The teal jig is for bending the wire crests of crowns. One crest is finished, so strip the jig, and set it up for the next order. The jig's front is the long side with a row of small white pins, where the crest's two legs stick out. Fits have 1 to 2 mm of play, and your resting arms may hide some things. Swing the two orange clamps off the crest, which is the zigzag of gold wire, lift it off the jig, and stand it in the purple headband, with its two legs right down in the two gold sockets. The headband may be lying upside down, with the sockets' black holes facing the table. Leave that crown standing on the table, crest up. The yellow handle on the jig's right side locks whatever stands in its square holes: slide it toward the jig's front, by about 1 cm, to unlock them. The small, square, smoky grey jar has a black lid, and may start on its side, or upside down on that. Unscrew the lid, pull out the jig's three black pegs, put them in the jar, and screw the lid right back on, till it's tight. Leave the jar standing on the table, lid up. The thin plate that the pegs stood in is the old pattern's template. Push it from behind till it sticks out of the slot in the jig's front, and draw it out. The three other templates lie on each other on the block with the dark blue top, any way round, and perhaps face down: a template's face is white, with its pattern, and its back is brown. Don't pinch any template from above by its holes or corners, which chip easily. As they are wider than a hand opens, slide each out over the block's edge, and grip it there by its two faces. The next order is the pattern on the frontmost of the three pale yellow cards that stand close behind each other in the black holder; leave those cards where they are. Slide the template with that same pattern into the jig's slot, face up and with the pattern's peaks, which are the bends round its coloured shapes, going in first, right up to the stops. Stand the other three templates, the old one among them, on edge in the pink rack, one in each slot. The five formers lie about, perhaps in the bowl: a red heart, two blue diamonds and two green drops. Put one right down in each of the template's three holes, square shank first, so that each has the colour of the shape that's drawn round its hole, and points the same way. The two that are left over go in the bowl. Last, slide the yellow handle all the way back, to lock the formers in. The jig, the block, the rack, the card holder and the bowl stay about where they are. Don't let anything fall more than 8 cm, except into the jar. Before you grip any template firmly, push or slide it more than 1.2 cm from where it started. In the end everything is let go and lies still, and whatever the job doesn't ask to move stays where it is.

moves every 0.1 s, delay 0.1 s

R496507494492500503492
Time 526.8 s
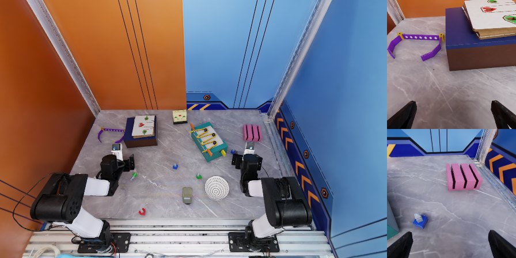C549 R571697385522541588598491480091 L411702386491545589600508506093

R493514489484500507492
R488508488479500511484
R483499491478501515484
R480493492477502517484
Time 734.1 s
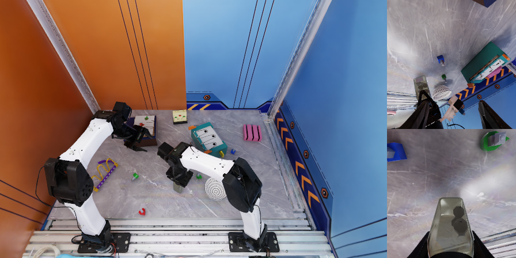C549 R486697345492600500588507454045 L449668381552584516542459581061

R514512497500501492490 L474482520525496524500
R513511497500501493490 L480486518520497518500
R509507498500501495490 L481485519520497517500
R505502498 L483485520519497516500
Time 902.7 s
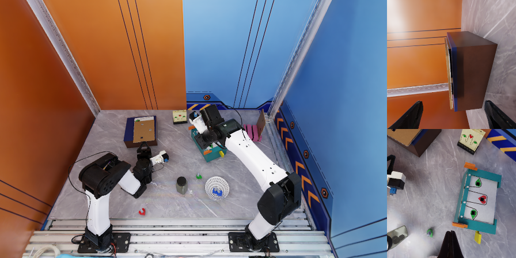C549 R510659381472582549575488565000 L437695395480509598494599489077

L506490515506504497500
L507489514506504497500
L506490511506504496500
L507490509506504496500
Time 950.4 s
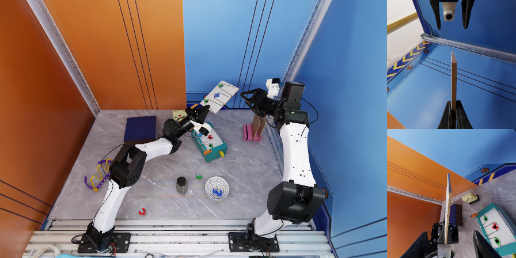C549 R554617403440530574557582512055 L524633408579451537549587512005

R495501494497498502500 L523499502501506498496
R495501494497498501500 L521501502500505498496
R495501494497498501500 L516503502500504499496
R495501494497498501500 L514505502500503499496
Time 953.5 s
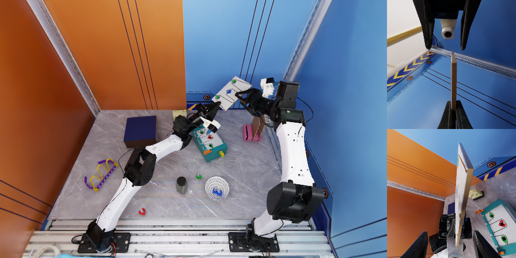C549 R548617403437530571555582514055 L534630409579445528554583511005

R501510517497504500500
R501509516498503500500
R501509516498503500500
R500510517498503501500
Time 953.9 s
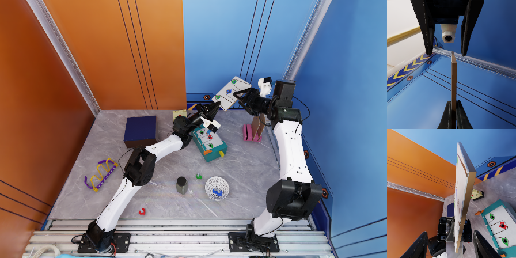C549 R547618404437531571556582514055 L534630409579445528554583511005

R501510515497503501500
R502509513497503501500
R504509512497503501500
R504509512497503500500
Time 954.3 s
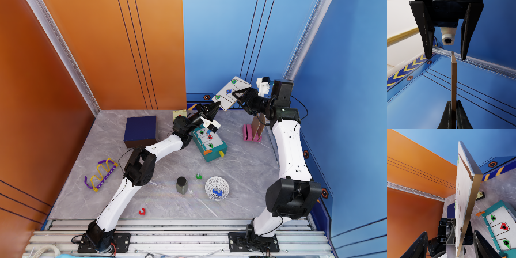C549 R546618406437531571556582514055 L534630409579445528554583511005

R504509512498503500500
R504509512498503500500
R504508509498503501500
R503505506
R501501503
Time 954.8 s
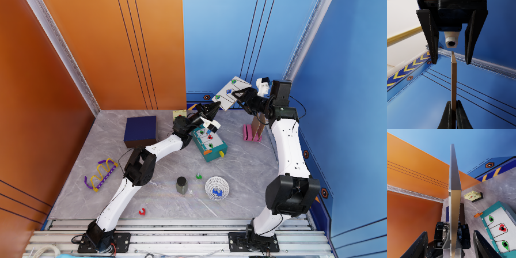C549 R547620408438532572555582511056 L534630409579445528554583511005

hold
hold
hold
R500502499
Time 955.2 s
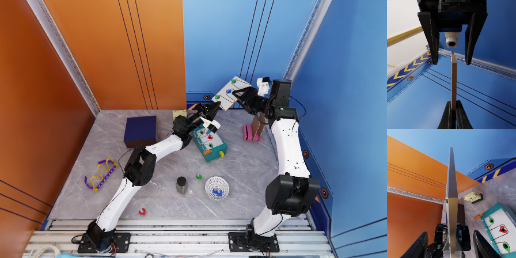C549 R547620408439531573555583511056 L534630409579445528554583511005

R500502499
R500502499
R500502499
R500502499
R500502499
R500502499499499500492
R500502499499499500492
R500502499499499500484
R500502499499499500484
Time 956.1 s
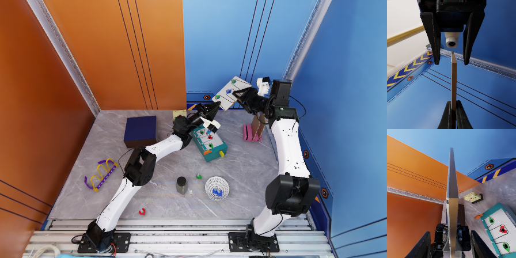C549 R547620408439531573555583511039 L534630409579445528554583511005

R499502499499499500484
R499501499499499500484
R499500499500499500484
R500499499500499500485
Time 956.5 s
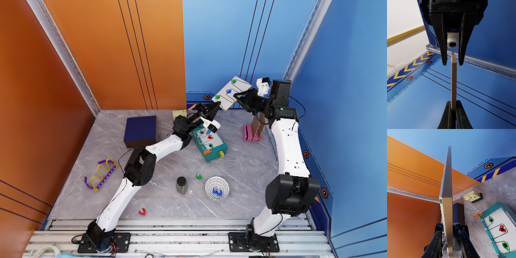C549 R547621408439532572555583510018 L534630409579445528554583511005

R499498499501500500488
R499498500500500500491
R500498500501500500494
R501498500
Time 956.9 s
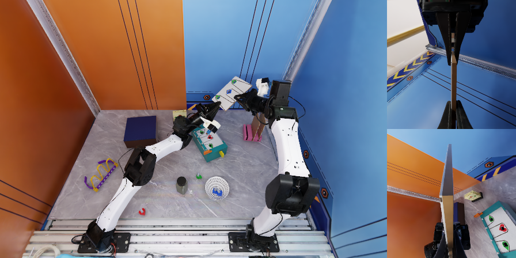C549 R547621408438532572555583511005 L534630409579445528554583511005

R501498500
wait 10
L500500499500500500540
L500500499500500500540
L500501500500500501526
L501504502
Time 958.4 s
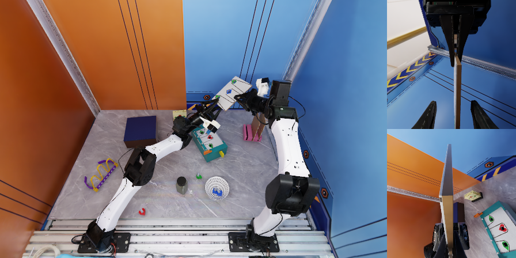C549 R547621408438532572555583511005 L533629408578443527555582512044

L502504503
L502504502
L502504502
L502504502
L502503501
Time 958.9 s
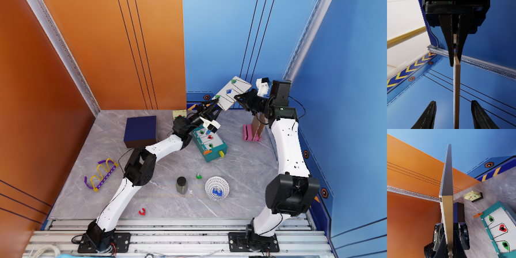C549 R547621408438532572555583511005 L534630409579445527555583511044

L499497497502501499500
L497492493504501498500
L490497494504501498500
L486502494503500498500
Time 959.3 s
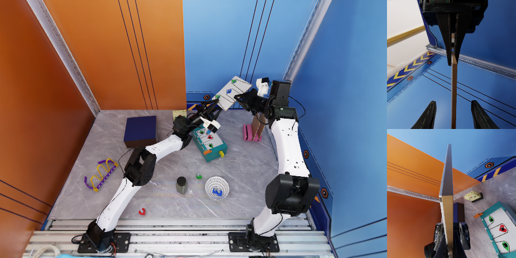C549 R547621408438532572555583511005 L534631409579445528554583511044

L484503494
L484494494504500498500
L483487494505500497500
L484485493505501497500
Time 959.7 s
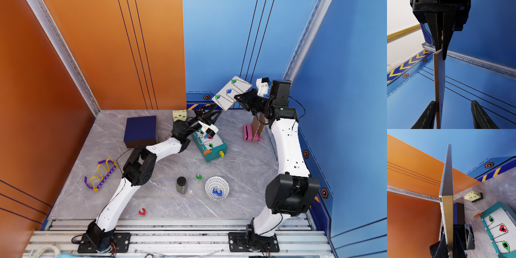C549 R547621408438532572555583511005 L531637409580448529552585509044

L485487492504501497500
L487490493503501497500
L488493494503501498500
L488493495503501498500
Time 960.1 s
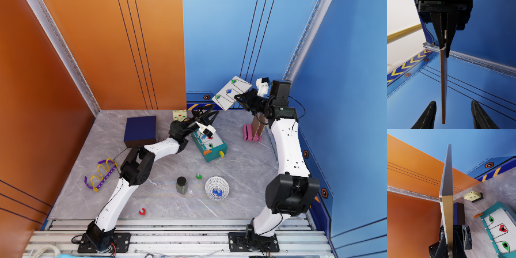C549 R547621408438532572555583511005 L529638408580448529552585509044

L489491495503501498500
L490488495503501497500
L492485495504501497500
L493484494504501497500
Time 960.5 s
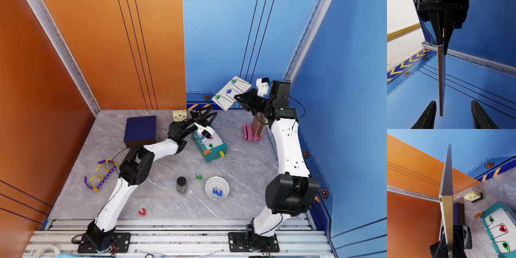C549 R547621408438532572555583511005 L528639408580448530552585508044

L494485495504501497500
L494486495503500497500
L494488496503500497500
L496491498
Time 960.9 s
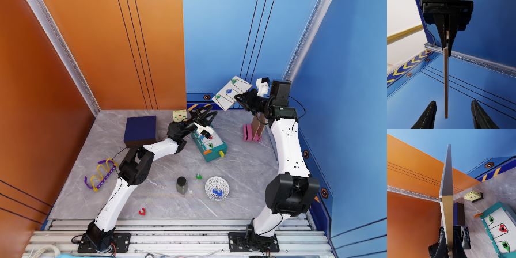C549 R547621408438532572555583511005 L527636407579446528553584510044

L498497500
hold
L501502501
L501502501
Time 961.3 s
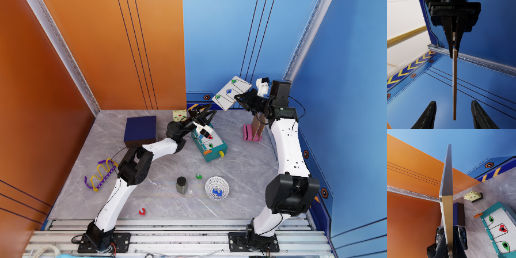C549 R547621408438532572555583511005 L526635406579445527555583511044

L501502501
L501502501
L501502501
L501502501
L501502501
L501502501
L501502501
R508504505504503493496 L491505499494498499492
R516509511509506487496 L481508498489495498492
R524520515512509480496 L473513494483493499484
R529527518513511477496 L467508490483492498489
R533530519514513475496 L463505487482492498494
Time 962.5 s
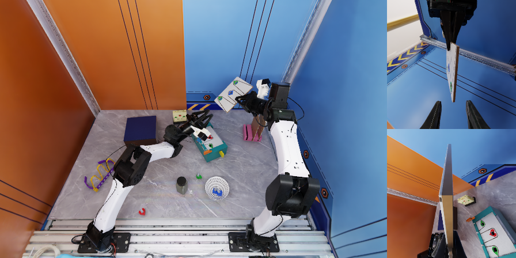C549 R551627410446535577566574513005 L521643404579454540551586499025

R535529519515513474496 L461508486482492498500
R528516515513510479496 L470507491486493498500
R527512515513510479496 L471512492485493499500
R528512516515510478496 L471518491483493500500
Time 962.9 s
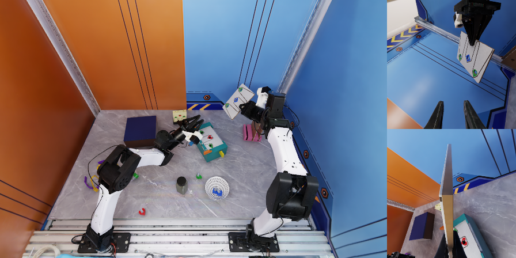C549 R558638414461538584580559511005 L511646400576462552551585488025

R525512513513509481496 L474520491483494501500
R527517514512510481496 L472519490483494501500
R529516515513511480496 L470521489481493501500
R526512514512510481496 L473522490483494502500
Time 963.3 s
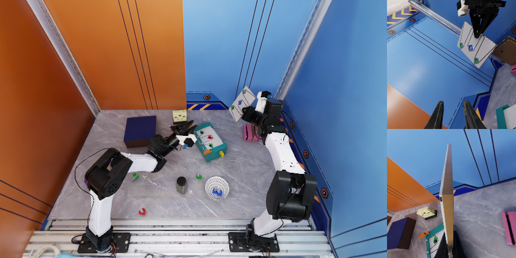C549 R564647416474537589590543509005 L502652395574474562550583475025

R527514514512510481496 L472523489482494502500
R528514516513511480496 L470525488481494502500
R525515515511510483496 L473526488482494502500
R525523515508510484496 L472526487481494503500
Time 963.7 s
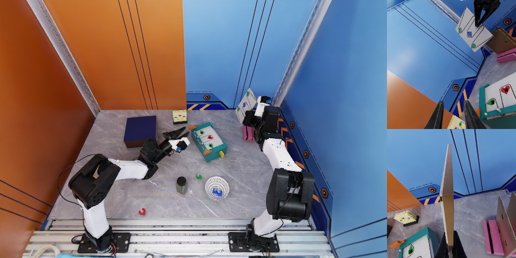C549 R570653418487532594596527505005 L493658390570488570550579463025

R525529515507510484496 L471528486480494503500
R523529513506509485496 L473529486481495503500
R522533512504509487496 L472530485481495503500
R521531511504508487496 L471533483479495504500
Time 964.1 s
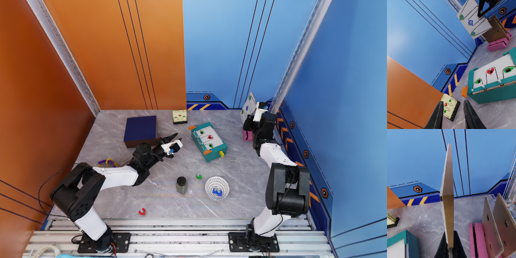C549 R574662420496529595599515500005 L485663386566502575551572453025

R518525510504507489496 L473532483481495504500
R517523509503507490496 L472531482480495503500
R517520509503506491496 L471533480479496504500
R515516508503506492496 L475532481480496504500
